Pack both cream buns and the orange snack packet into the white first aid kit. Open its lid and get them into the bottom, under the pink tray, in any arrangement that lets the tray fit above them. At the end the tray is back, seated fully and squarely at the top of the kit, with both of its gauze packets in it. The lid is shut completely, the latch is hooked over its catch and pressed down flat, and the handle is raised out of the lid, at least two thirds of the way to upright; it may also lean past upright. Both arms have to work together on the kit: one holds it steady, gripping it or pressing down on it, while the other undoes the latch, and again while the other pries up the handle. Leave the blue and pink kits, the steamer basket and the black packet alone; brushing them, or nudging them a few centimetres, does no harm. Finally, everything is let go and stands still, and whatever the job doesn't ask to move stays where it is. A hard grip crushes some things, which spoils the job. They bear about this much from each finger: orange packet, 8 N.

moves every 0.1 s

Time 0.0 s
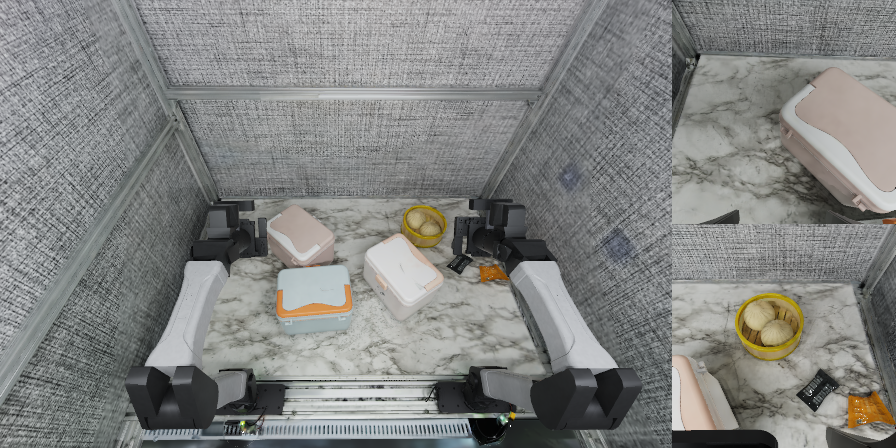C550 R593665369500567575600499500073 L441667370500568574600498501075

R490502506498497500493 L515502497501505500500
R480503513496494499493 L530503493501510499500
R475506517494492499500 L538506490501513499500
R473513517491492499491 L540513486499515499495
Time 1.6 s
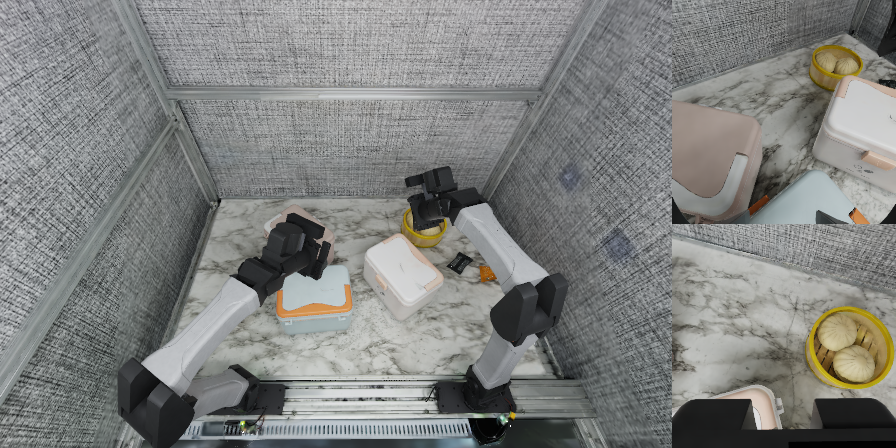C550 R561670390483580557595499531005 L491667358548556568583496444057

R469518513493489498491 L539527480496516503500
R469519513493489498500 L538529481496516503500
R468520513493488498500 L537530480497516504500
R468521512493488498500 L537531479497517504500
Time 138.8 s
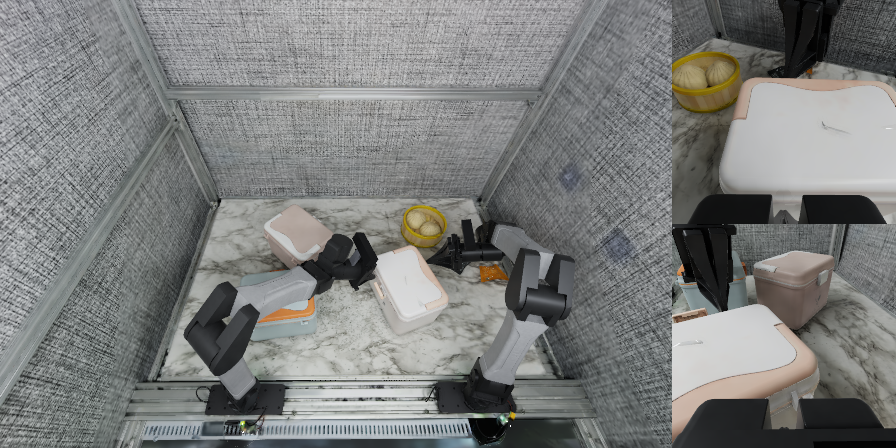C550 R573693373406531515515500599000 L531690357583547529534498406000

R490495494497502500500 L506493502
R493496495496502500500 L508493503
R496496495495502500500 L510494504
R498497496496501500500 L513494505
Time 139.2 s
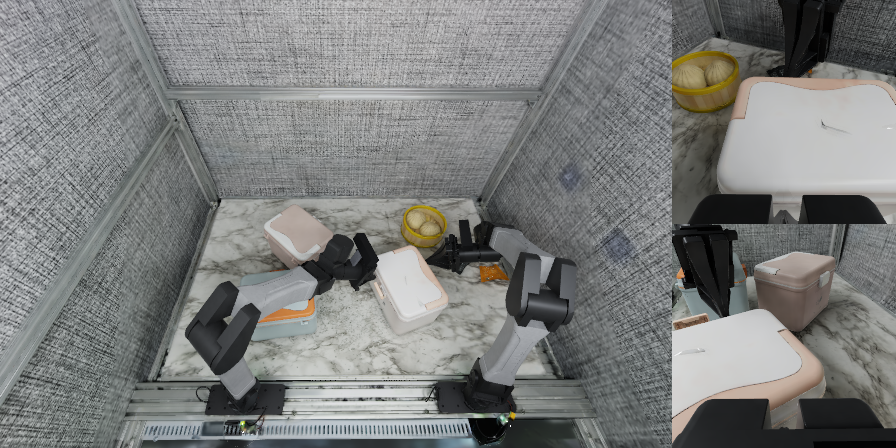C550 R571692372406531515516501599000 L531691357583548529534498406000

R497498497 L514492506
R497498498 L513488507503500497500
R498498498 L511484507503500497500
R498498498 L510484506503500497500
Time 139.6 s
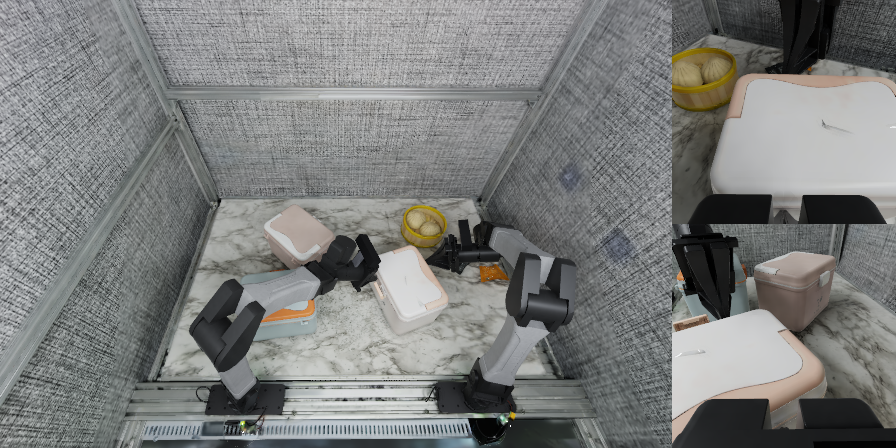C550 R570692372406531515516502599000 L532693357583548528533498406000

R498498498 L509485506503500497500
R498498498 L509485506503500497500
R498498498 L509485506503500497500
R498498498 L509485505503500497500
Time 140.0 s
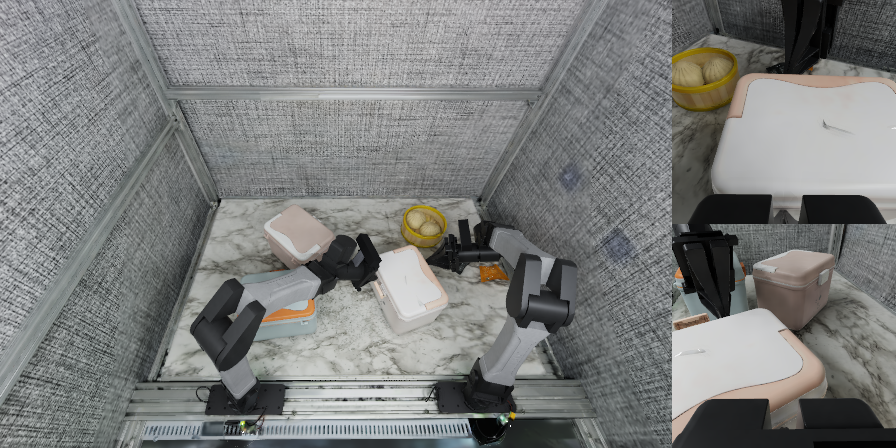C550 R571692372407533516517501599000 L533693358582549529534498406000

R498498498 L508485504502500497500
R497498498 L507486503502500497500
R497498498 L503485501502501497500
R497498498 L499485499502501496500
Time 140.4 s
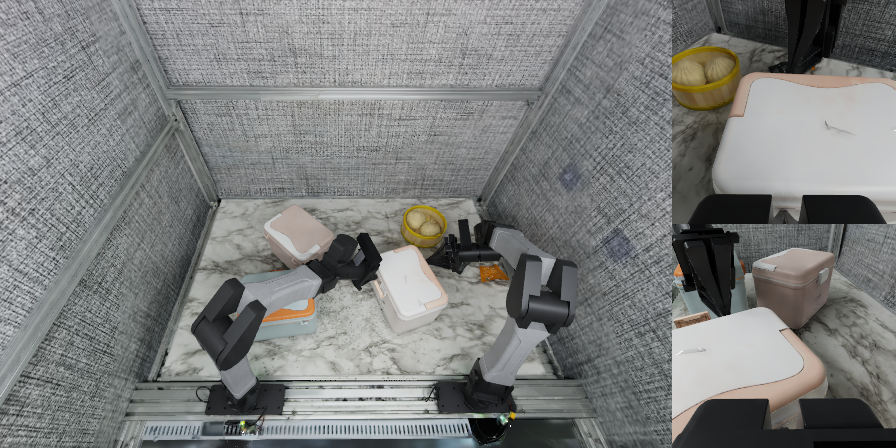C550 R571692372407533516517501599000 L533693359582549529535498406000

R497498498 L497485498503501496500
R497498499 L497485498502501496500
R497498499 L497485497502501497500
R497498499 L497485498502501497500
R497498499 L497485498503501496500
R497498499 L497485498503501496500
R497498499 L497485498503501496500
R497498499 L497485498502501496500
R497498499 L500486499502501496500
R497498499 L502486500503501496500
R497498499 L505486501503501496500
R497498499 L508487502502501496500
R497498499 L507487502502501496500
R497498499 L507487502503501496500
R497498499 L507487502503501496500
R497498499 L507487501503501496500
R497498499 L507487502503501497500
R497498499 L507487502503501496500
R497498499 L507486502503501496500
R497498499 L507487501502501496500
R497498499 L503486500503501496500
R497498499 L499485499503501496500
R497498499 L497485498502501496500
R497498499 L497485497502501496500
R497498499 L497485497503501496500
R497498499 L497485497503501496500
R497498499 L497485497502501496500
R497498499 L497485497502501496500
R497498499 L497485497503501496500
R497498499 L497485497503501496500
R497498499 L500486498502501496500
R497498499 L502486499503501496500
R497498499 L505486500503501496500
R497498499 L508487501503501496500
R497498499 L507487501502501496500
R497498499 L507487501502501496500
R497498499 L507487501503501496500
R497498499 L507487501503502496500
R497498499 L507487501503502496500
R497498499 L507487501503501496500
R497498499 L507487501503501496500
R497498499 L507487501503502496500
R497498499 L503486500503502496500
R497498499 L499485499503502496500
R497498499 L497485497503502496500
R497498499 L497485497503502496500
R497498499 L497485497502502496500
R497498499 L497485497502502496500
R497498499 L497485497503502496500
R497498499 L497485497503502496500
R497498499 L497485497503502496500
R497498499 L497485497502502496500
R497498499 L500486498502502496500
R497498499 L503486499503502496500
R497498499 L505486500503502496500
R497498499 L508487501503502496500
R497498499 L508487501503502496500
R497498499 L507487501503502496500
R497498499 L507487501503502496500
R497498499 L507487501503502496500
R497498499 L507487501503502496500
R497498499 L507487501503502496500
R497498499 L507487501503502496500
R497498499 L507487501503502496500
R497498499 L507486501503502496500
R497498499 L507485501503502496500
R497498499 L507482500503502496500
R497498499 L508479500503502496500
R497498499 L509475499503502496500
R497498499 L511471498503502496500
R497498499 L512466498504502495500
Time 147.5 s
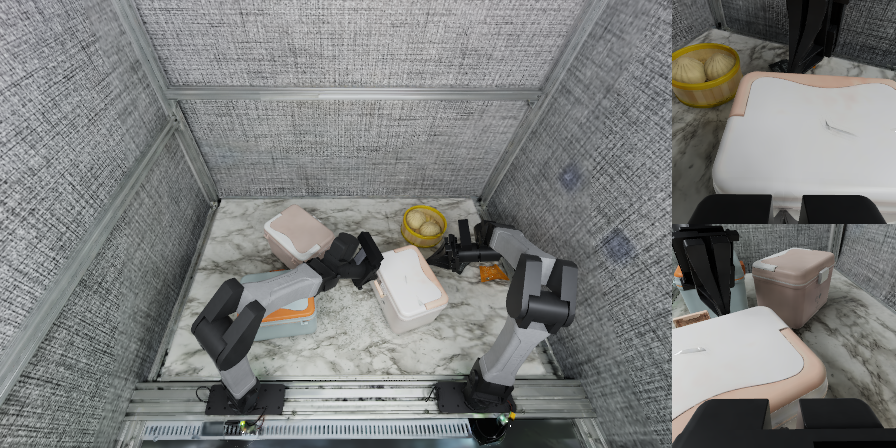C550 R571692372407533516517501599000 L533692358581552529535497407000

R497498499 L514461497504502494500
R497498499 L516457498505501492500
R497498499 L517453498506501490500
R496498499 L517453498507501488500
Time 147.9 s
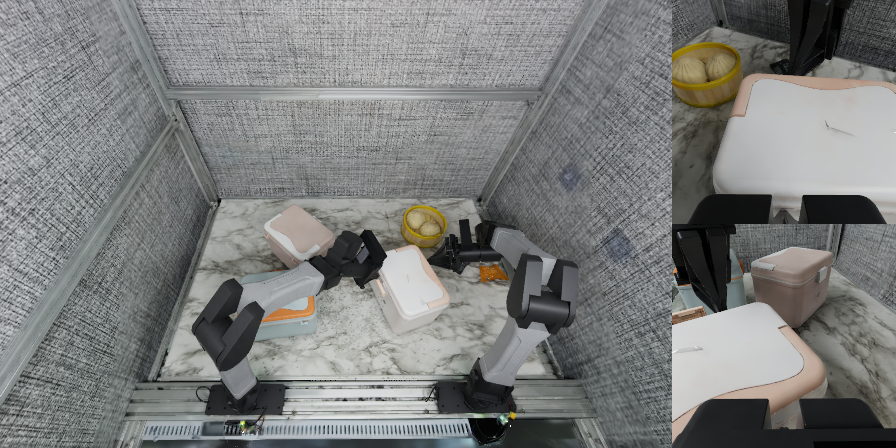C550 R572692372407534516518501598000 L534690358579553530537497407000

R495498499 L516452498507502488500
R494498499 L516451497508502488500
R493497499 L517449497508502488500
R493497499 L517448497508502487500
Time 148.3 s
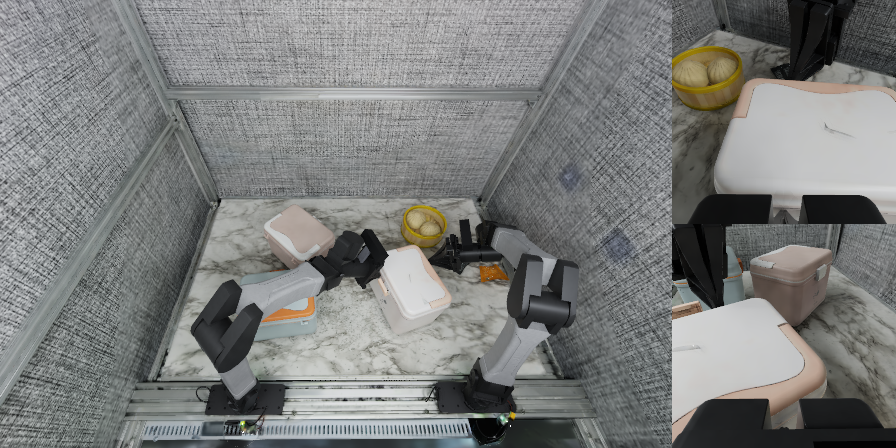C550 R572693372408534517518501598000 L535688358580552531538497408000

R493497499500499503500 L517447498508503487500
R492496499500499503500 L516450498508503488500
R491496498500499504500 L514455498507503489500
R490495497500499505500 L511462496506503490500
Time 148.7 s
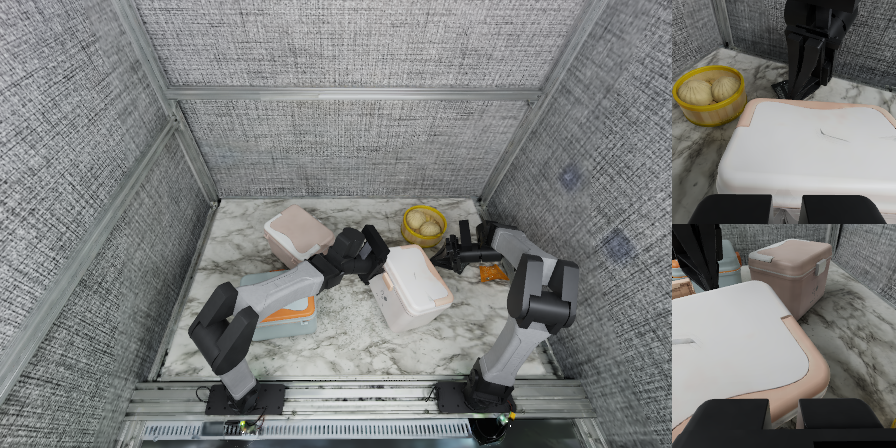C550 R573694372408537517518501598000 L537682359582546533538498408000

R489493498500499506500 L509469495505503492500
R489490499500499506500 L507476494504503494500
R489489500501499506500 L506480494503503495500
R490489501502498506500 L505482494502503495500
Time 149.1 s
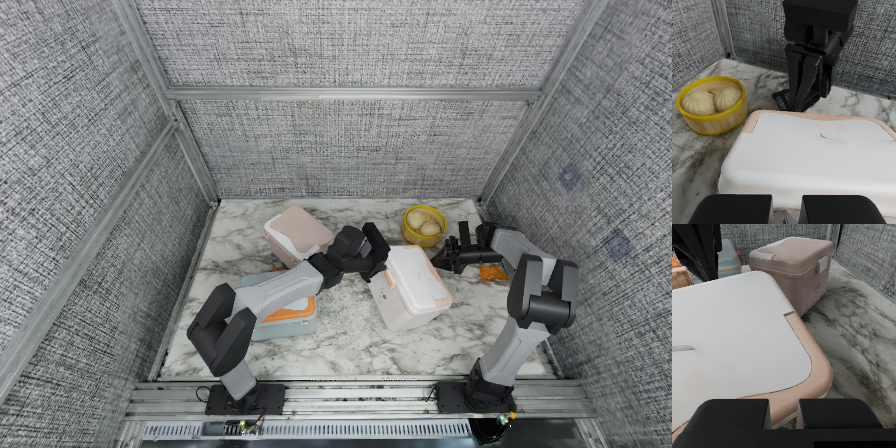C550 R573695371408537516519502598000 L538679359583544534538499408000

R490489501502498506500 L505482494502503495500
R490489501502498506500 L505482494502503495500
R489488503503499506500 L505483494502503495500
R489488504503499506500 L505483494502503496500
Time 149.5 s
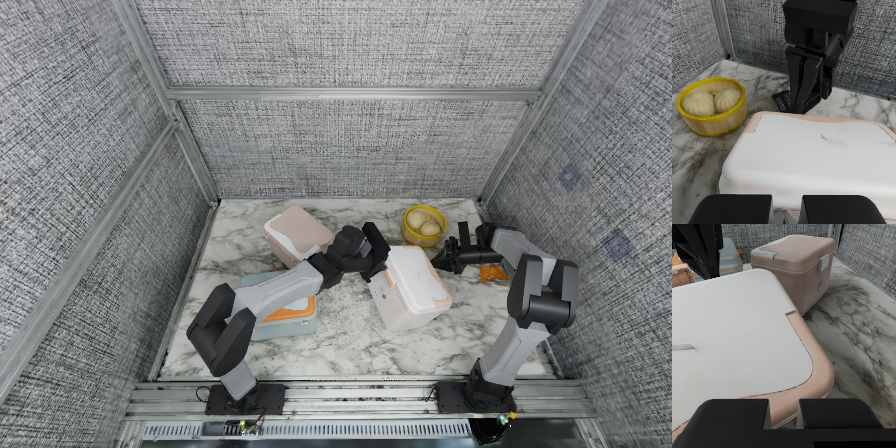C550 R573695371409537516518503598000 L538679359584543534538499408000

R489488503503499506500 L505484494502503496500
R490488502502499506500 L504485493502503496500
R490488502503499507500 L504486493502503496500
R490488503503499507500 L504487493501503496500
R490488503503499506500 L501495493501503498500
R490488502503499506500 L498503493500504500500
R490488502503499507500 L495510494499505502500
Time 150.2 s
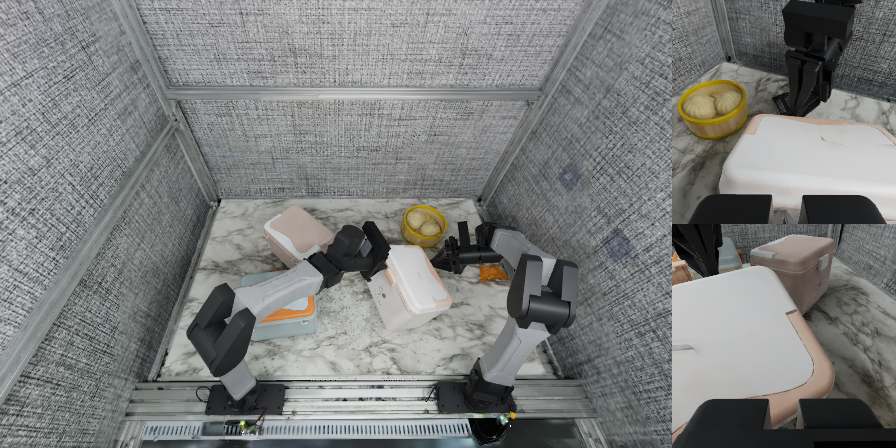C550 R573695371409538516518503598000 L538678359584543534538500407000

R490488502502499507500 L493516494498505504500
R490488503503499506500 L492522495498505504500
R490488503503499506500 L491526496498504503500
R491488503503499506500 L491530496498504502500
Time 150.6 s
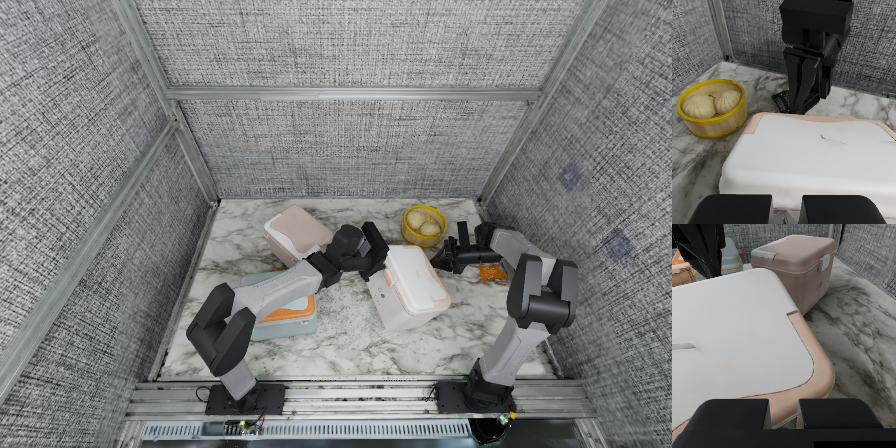C550 R573695371409538516518503598000 L537679360584543533536501407000

R491488503503499506500 L490534496497503503500
R491488503503499507500 L491536495496503504500
R491488503503499506500 L493537493495503504500
R491488503503499506500 L493539492495503504500
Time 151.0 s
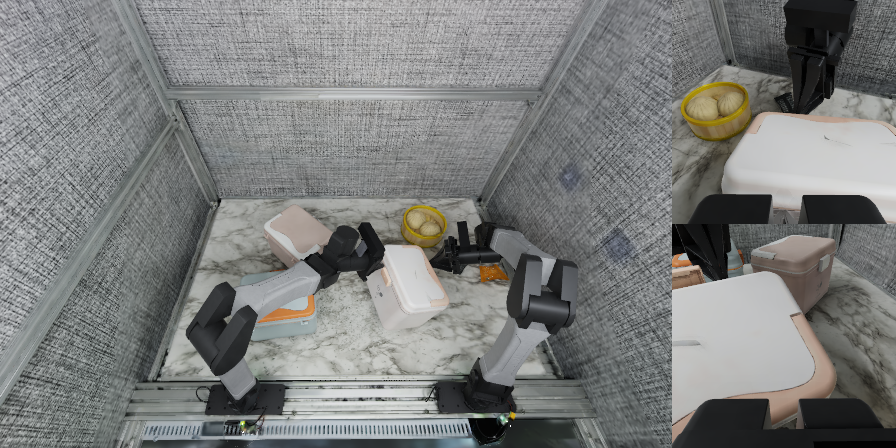C550 R573695371409537516518503598000 L536680361585540534536502407000

R491488503503499506500 L493541491495503505500
R493488504503499506500 L490542489494503506500
R494488504503499507500 L487543487493503507500
R496488505503499506500 L484541486493502507500
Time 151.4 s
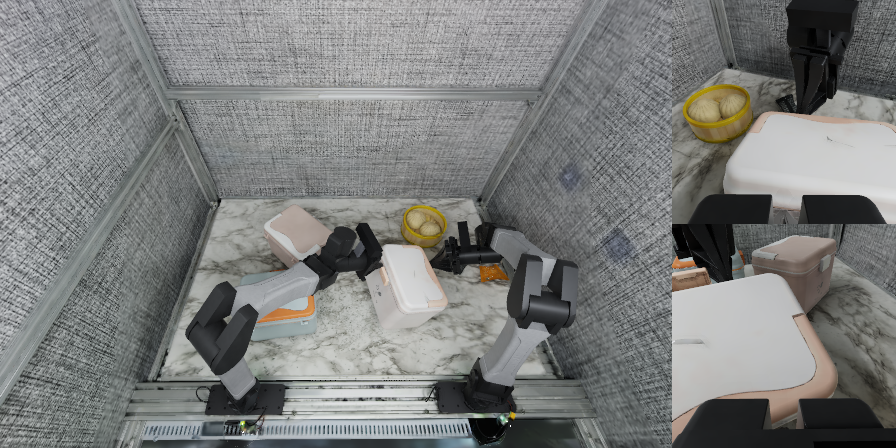C550 R572694370408537515518505598000 L535681362586539534536503407000

R498489508504499506500 L483537484493502507500
R499491511505499505500 L486533483494503506500
R502493514506500504500 L489524482495504505500
R504496515507500502500 L490514484496504503500
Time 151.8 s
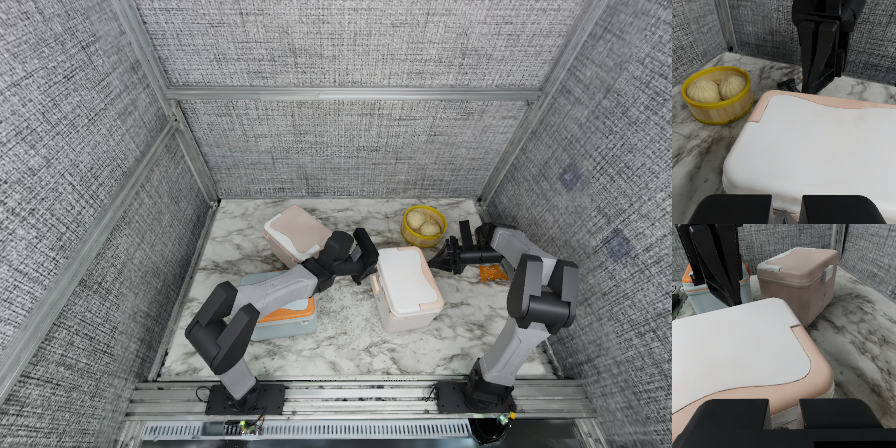C550 R571692369406532514517507598000 L532687361584543534537501407000

R507499515506500501500 L489509485496504502500
R508502514505500500500 L489508485497504502500
R508502514505500499500 L489504486497503501500
R509502515506500499500 L489500488498502501500
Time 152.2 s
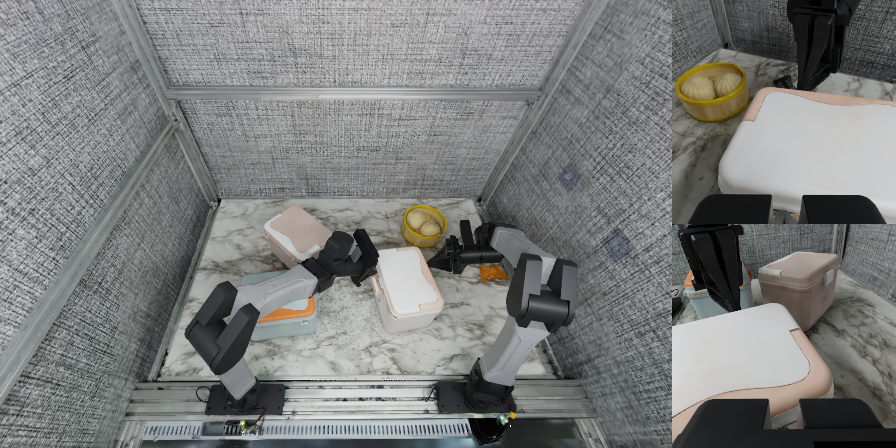C550 R571691369406531513516507598000 L532687360584545532535500406000

R509502514506501499500 L489500489
R509502515506501499500 L490500490
R508502511505501499500 L490501491
R506502508503501499500 L490503491
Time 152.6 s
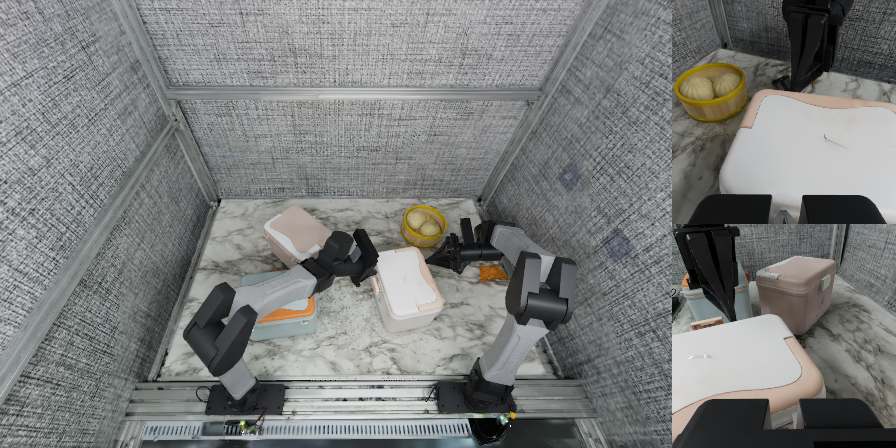C550 R571690371406530514516503599000 L532687359584545531535500406000

R506505504 L490503491
R505506501 L490503491
R504505500 L491504493
R503503499 L494506495
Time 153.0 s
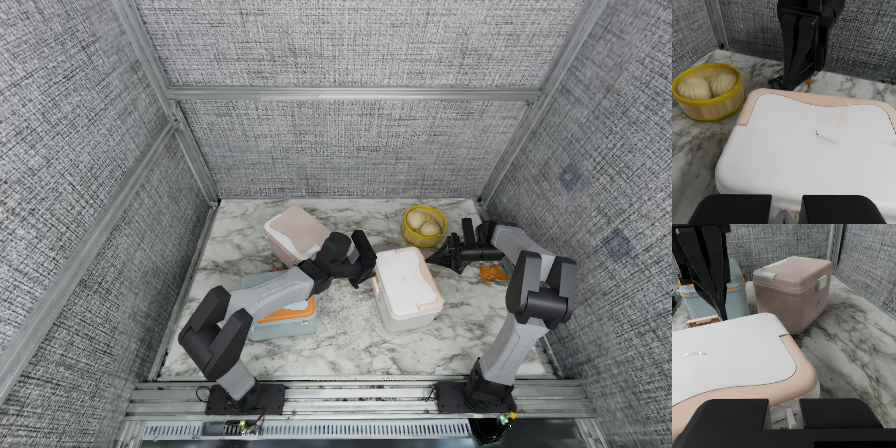C550 R572691372406529515517503599000 L531686357584545530534499406000

R502503499 L496506498
R502503499 L497503500
R501502499 L498501501
R501502499
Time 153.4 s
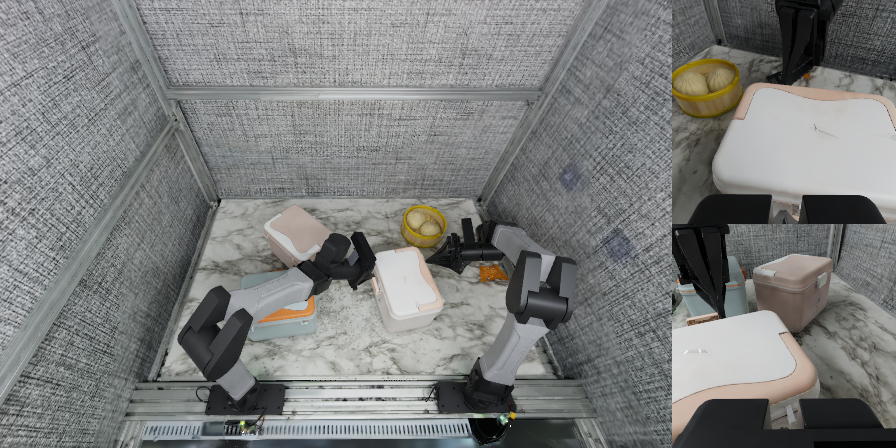C550 R572691372406531515517503599000 L530687356584546529533499406000

hold
hold
hold
R500500497501504502500 L499499505500505500500
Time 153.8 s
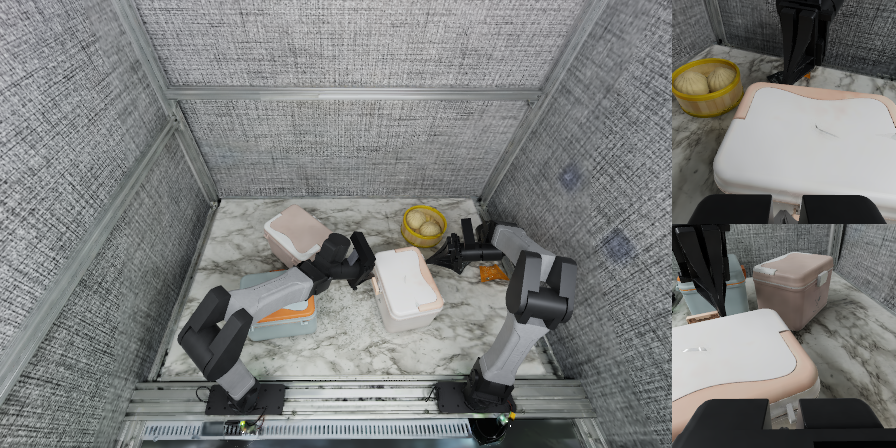C550 R573692373406531516517501599000 L529688356584546529533499406000

R501500495501507504500 L498499509500509500500
R499498487497509507500 L501496513501511499500
R496491484495509508500 L507493515503512498500
R494488485495506508500 L509496511502510498500
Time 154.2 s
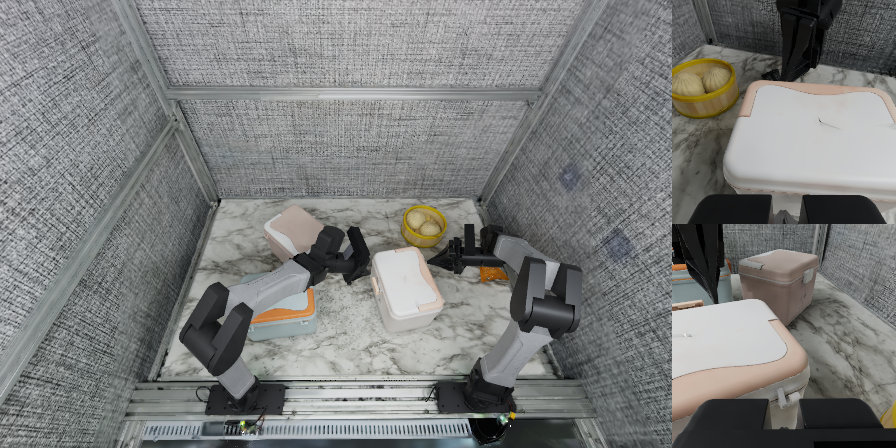C550 R574694373408530525525496597000 L527687359586546522526498403000

R492488484494505508500 L511501508501507499500
R490491486496504508500 L514503507501504499500
R489492485496505508500 L515503508
R489491484495504508500 L515503507500502500500
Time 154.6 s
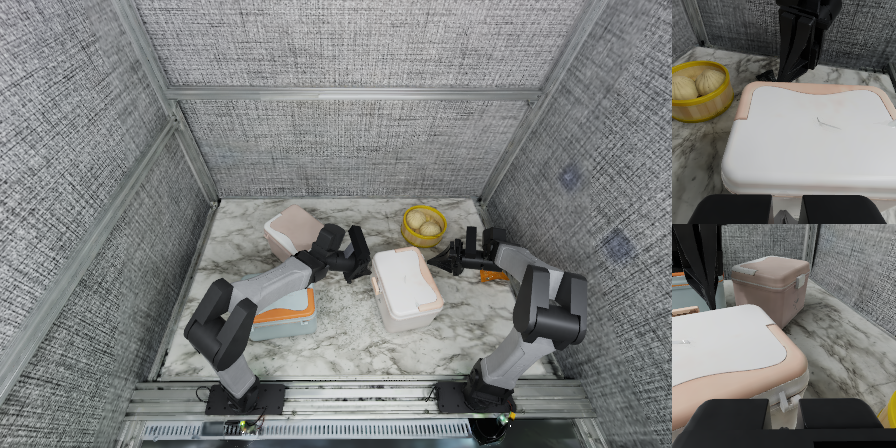C550 R574694373409527531530495595000 L528688360587546519522498403000

R489492483492502507500 L513501508
R490493485493500506500 L511500506
R492494488496499505500 L510501505
R492494489498499504500 L510502504
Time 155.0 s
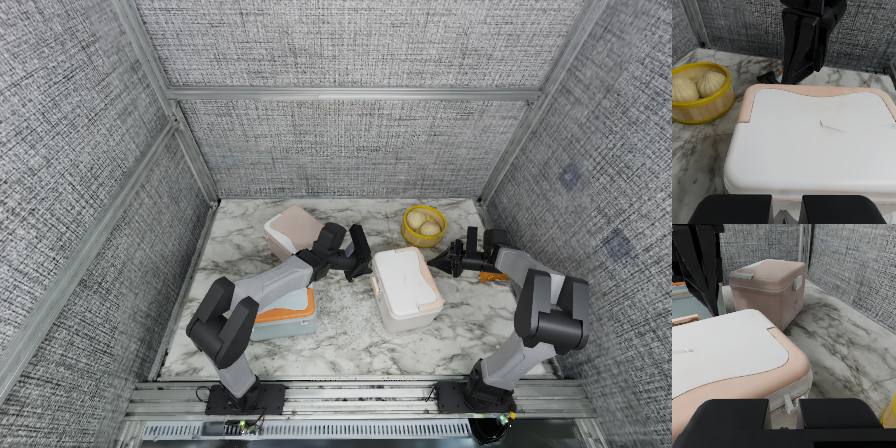C550 R573693371409526531533500595000 L529687361587546519522498402000

R492494489498498504500 L510501504
R494494492499499503500 L508502502
R496496496 L506501501
R497497498 L503500501
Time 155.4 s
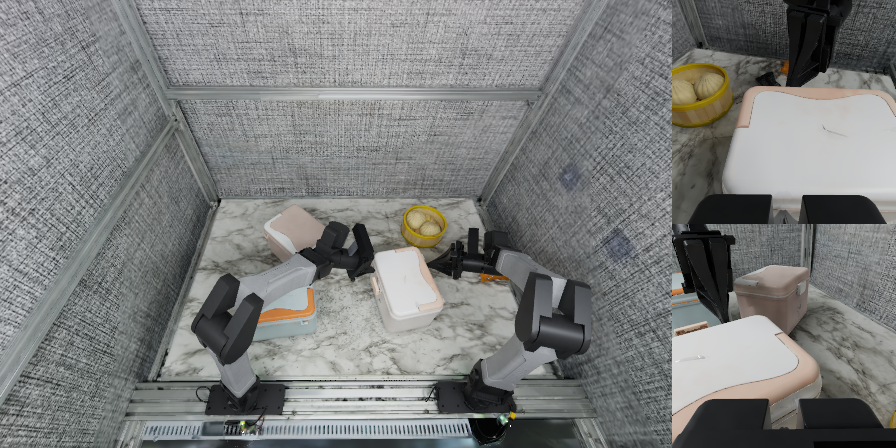C550 R572692369408524531532502595000 L531688361587546518521498402000

R498499499
hold
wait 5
R499501500 L503500500500501500500
R497501500500499500500 L506501500500502500500
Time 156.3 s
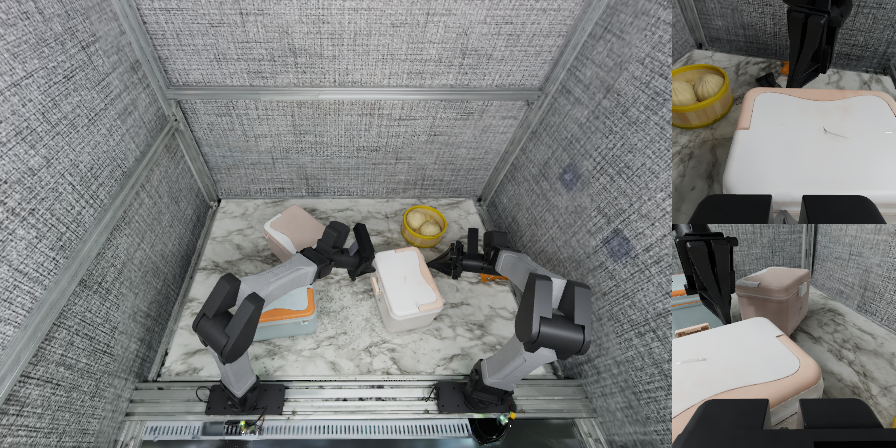C550 R571692369408523530532502595000 L531688362587546518521499402000

R497500499 L506501499
R498500499 L505501498
L505501497
R498500499 L506500497
R497500499 L508500496
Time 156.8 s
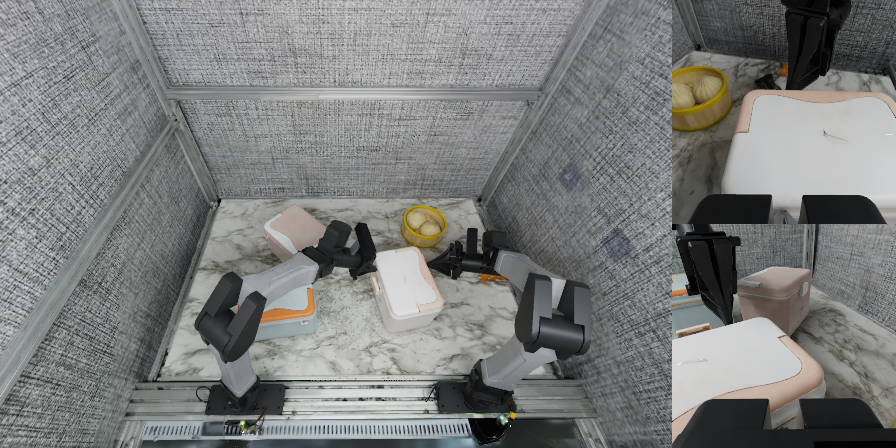C550 R571692369408523530532502595000 L532688362587545517520499402000

R497500499 L509499496
R496500498 L508500495
R496500497 L508499495
R496500497 L507500495
